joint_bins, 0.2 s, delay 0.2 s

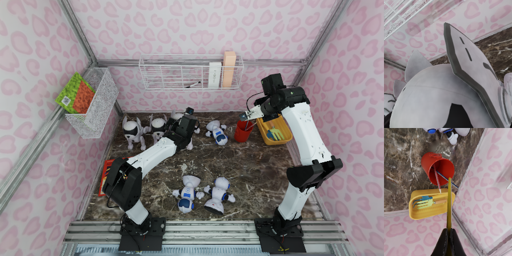R joints 14 108 129 -81 10 -97, 421 -235 316, 53 -6 -85, 82 31 48, 6. L joints -33 95 71 -15 -40 7, 434 155 218, 85 22 -48, -5 -87 -49, 93. Camera -116 70 884, 62 2 -79, 1 -100 -1

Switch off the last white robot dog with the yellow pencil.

128 128 128 128 128 128 0 126 149 140 150 115 144 136
